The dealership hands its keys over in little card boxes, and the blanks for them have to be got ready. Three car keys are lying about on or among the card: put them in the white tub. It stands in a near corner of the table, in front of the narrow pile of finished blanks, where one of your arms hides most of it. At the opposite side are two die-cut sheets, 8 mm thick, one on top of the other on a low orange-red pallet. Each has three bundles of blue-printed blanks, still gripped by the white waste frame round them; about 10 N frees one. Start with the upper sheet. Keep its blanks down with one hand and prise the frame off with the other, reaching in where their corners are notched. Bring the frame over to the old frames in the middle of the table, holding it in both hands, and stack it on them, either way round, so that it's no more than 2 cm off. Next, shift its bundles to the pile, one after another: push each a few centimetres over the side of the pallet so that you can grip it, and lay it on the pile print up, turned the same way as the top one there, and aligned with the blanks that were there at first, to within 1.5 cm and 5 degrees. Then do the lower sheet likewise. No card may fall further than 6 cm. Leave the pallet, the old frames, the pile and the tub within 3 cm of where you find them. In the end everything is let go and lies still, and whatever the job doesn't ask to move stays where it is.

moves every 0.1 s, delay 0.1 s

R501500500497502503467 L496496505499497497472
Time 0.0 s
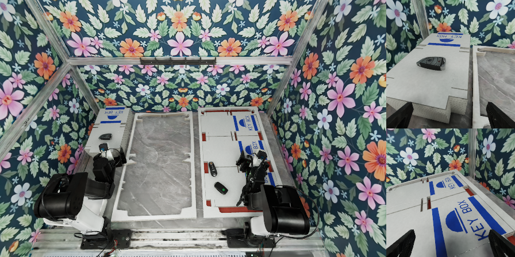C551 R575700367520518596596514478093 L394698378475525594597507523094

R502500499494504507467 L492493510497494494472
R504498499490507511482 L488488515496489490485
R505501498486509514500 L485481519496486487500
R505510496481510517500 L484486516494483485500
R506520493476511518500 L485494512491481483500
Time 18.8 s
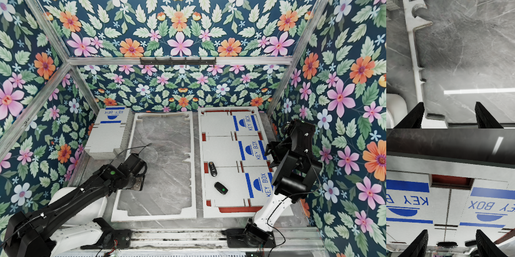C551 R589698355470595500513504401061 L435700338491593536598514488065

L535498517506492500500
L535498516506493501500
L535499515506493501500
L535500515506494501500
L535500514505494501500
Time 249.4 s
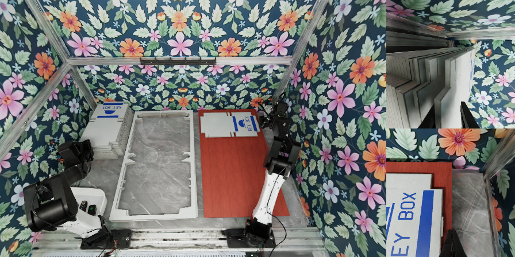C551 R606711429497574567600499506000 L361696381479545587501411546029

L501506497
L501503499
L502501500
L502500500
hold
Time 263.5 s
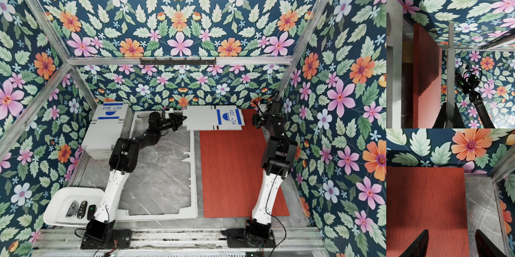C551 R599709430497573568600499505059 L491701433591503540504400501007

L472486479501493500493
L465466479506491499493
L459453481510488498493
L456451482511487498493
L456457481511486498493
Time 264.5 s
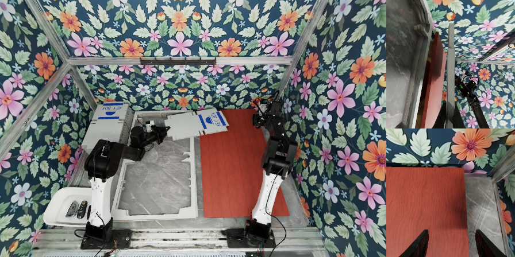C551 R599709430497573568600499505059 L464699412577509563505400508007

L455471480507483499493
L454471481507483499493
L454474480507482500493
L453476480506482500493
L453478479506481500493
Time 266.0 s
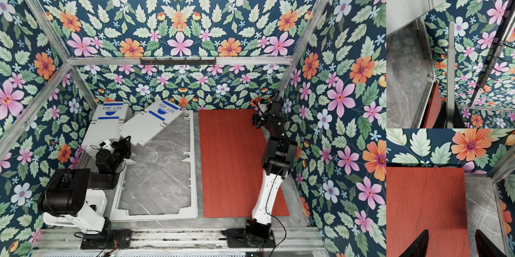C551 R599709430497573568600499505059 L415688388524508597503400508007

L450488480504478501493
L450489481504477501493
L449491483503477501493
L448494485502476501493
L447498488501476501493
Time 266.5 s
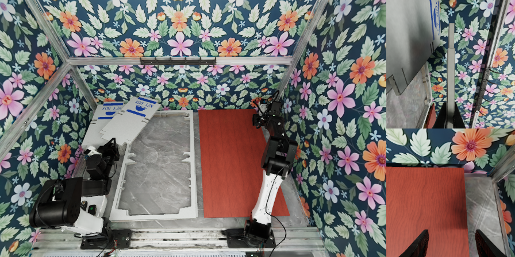C551 R599709430497573568600499505059 L396684382498505600502400505007

L449499489501476501493
L463499491501482501493
L467500494501484501493
L471501497501486501493
L472501500501487501493
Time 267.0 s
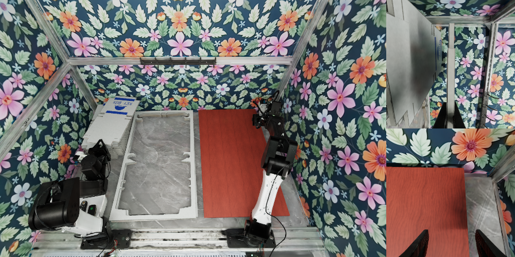C551 R599709430497573568600499505059 L381685378473506596501400507007

L474501501502488501493
L478499502502490501493
L481498502503492501493
L485495501504493502493
L487495501504494502493
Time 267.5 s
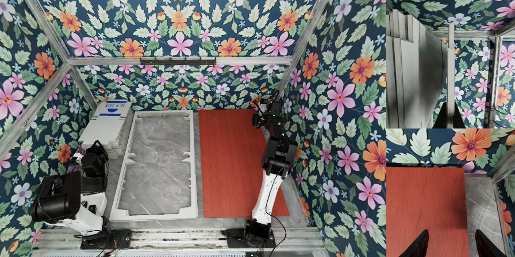C551 R599709430497573568600499505059 L375689379465510593500401511007

L490495502505495502493
L491495503505496502493
L492494503506497502493
L493491501506497502493
L494489500506497502493
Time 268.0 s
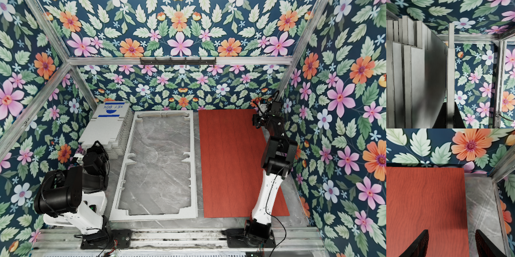C551 R599709430497573568600499505059 L373692381462511592500401512007

L494488499505497502493
L494488499505498502493
L495489498505498502493
L496490498505498502493
L496491498505498502493
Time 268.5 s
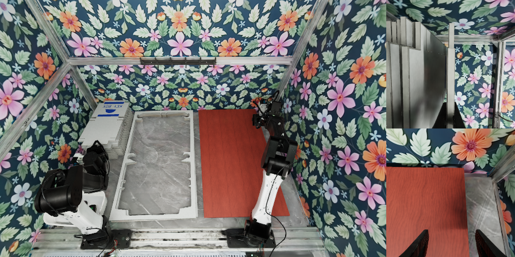C551 R599709430497573568600499505059 L373691381461510592500401511007

L496493498504498502493
L497497498
L498500498
L500502499
L501504499
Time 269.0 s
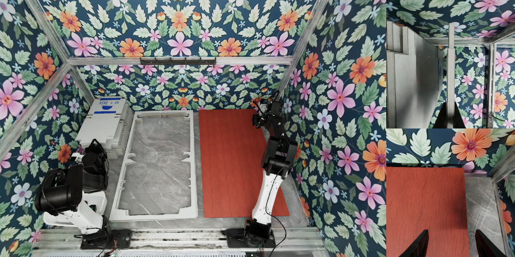C551 R599709430497573568600499505059 L372688381459504591501400505007

L501505499
L501505499
L501505499
L501504499
L501503499
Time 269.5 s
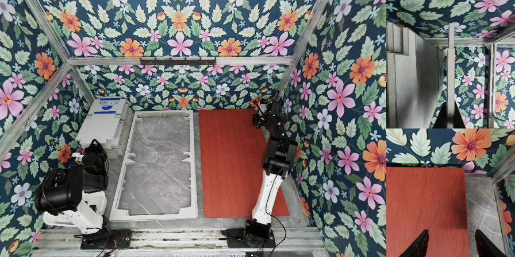C551 R599709430497573568600499505059 L372688381459505591502400506007

L501503499
L501503499
L501502500
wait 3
L500505501497501499493
L500509501495500499493
L500508501495500499493
L499508501493500500493
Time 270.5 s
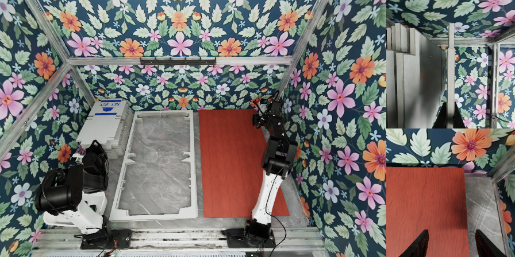C551 R599709430497573568600499505059 L372690380459508591501400509007

L500507502490500500493
L500503502491500500493
L499506502485500500514
L500510502480500500506
L500516501474500499511
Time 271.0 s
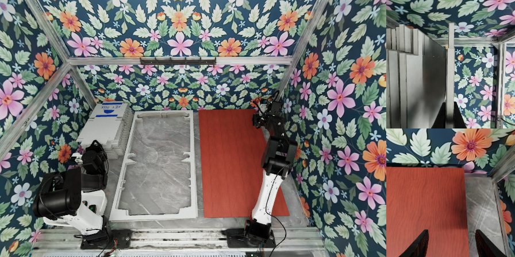C551 R599709430497573568600499505059 L372688381459513590501401515017

L500525498469500499500
L501533495467500499500
L502538492466500499500
L503537490472500499510
L502532489478500499510
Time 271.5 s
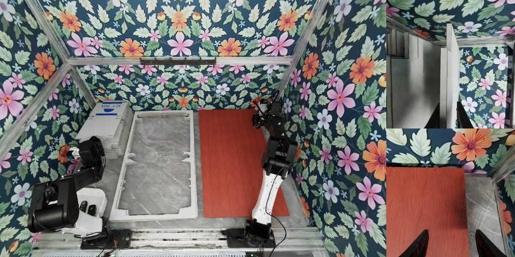C551 R599709430497573568600499505059 L370689383459532585500406535024

L503526489483500500505
L502520491486500500500
L502516492488500500500
L501513493490500501500
L501512493491500501500
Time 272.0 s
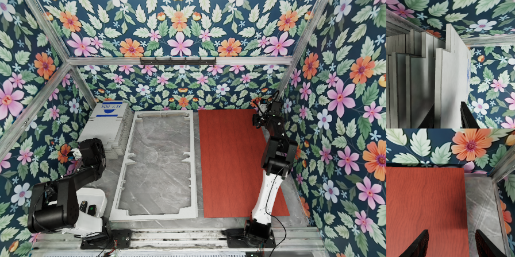C551 R599709430497573568600499505059 L371692382459538583500409542029

L501512493492500500500
L500512494493500500500
L500510495495500499500
L500507497497500499500
L500504498
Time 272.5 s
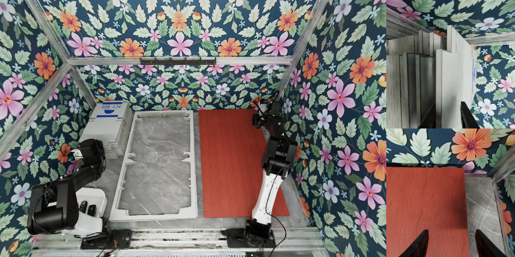C551 R599709430497573568600499505059 L371694380459543581501412547029

hold
hold
hold
L501499496
L501498491
L502497484
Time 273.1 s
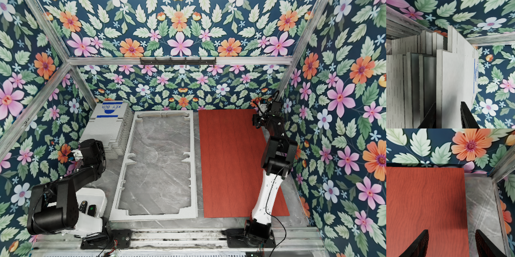C551 R599709430497573568600499505059 L371694380460543580501412548029

L502501477
L502505474497500499500
L502507473496500499500
L504507474495501499500
L505513473493501498500
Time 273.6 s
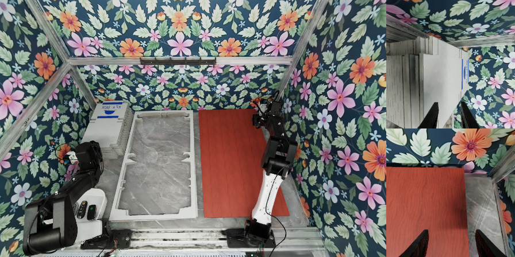C551 R599709430497573568600499505059 L372685373458536583502409541029

L508512476491501497530
L511509480490501497530
L513506484490501497517
L513503488491500497500
L508506493492499497500
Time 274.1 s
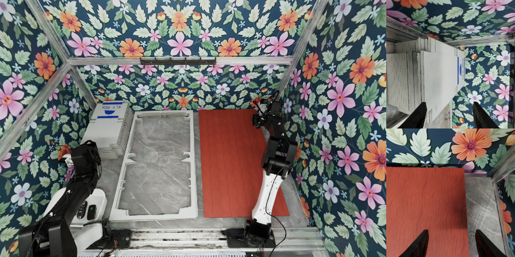C551 R599709430497573568600499505059 L376680367459537583503409542060

L503511495493499497500
L500518495493498497500
L500518496493499497500
L500516497494499497500
L500515497495499497500
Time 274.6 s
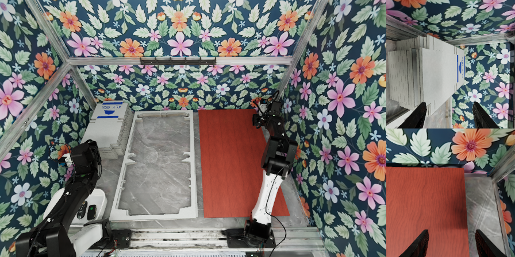C551 R599709430497573568600499505059 L376679366459540582503411545060

L500513498496499498500
L500510499497500498500
L500508500
L501505500
L501503500
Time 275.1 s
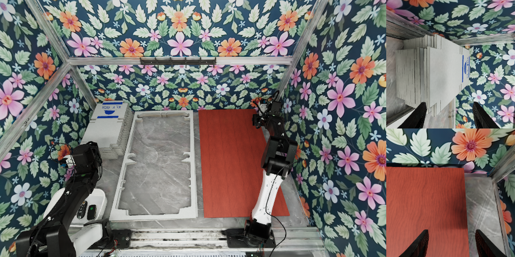C551 R599709430497573568600499505059 L376682365459543580500412547060

hold
hold
hold
hold
hold
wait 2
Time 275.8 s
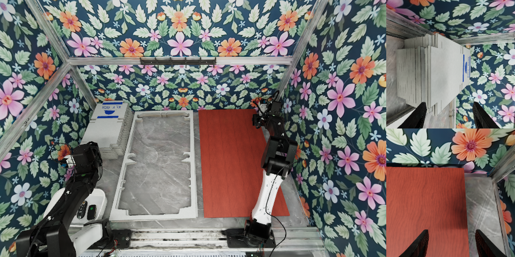C551 R599709430497573568600499505059 L377682365460544581500412548060

hold
hold
hold
hold
hold
hold
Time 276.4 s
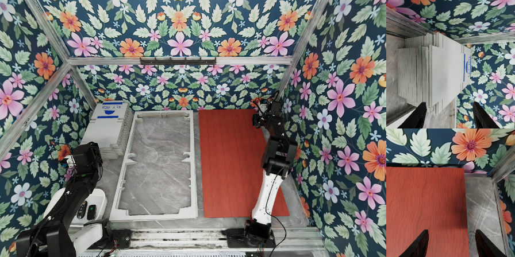C551 R599709430497573568600499505059 L377683365460544581500412548060

done
